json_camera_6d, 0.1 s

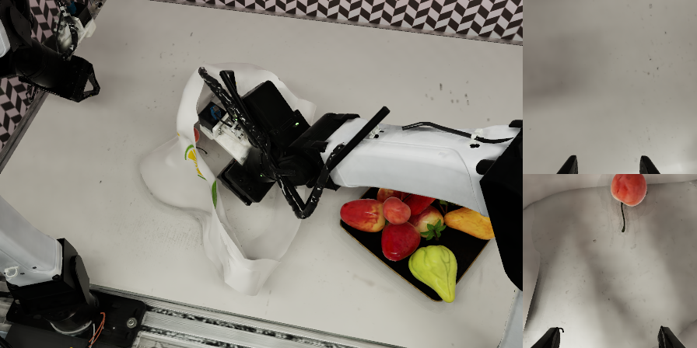R -33 -9 731, -42 8 91, 59 -73 34, 63. L -309 -153 778, 19 9 98, 93 31 -21, 40. Camera 690, -1 -54 -84
{"right": {"position": [-0.033, -0.009, 0.731], "rotation": [-0.688, -0.677, -0.260, 0.593, -0.732, 0.336], "gripper": 0.063}, "left": {"position": [-0.309, -0.153, 0.778], "rotation": [0.323, -0.946, 0.022, 0.927, 0.312, -0.209], "gripper": 0.040}}

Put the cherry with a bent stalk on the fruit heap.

{"right": {"position": [-0.043, -0.030, 0.738], "rotation": [-0.668, -0.665, -0.335, 0.577, -0.746, 0.332], "gripper": 0.063}, "left": {"position": [-0.309, -0.153, 0.778], "rotation": [0.323, -0.946, 0.021, 0.926, 0.312, -0.211], "gripper": 0.040}}
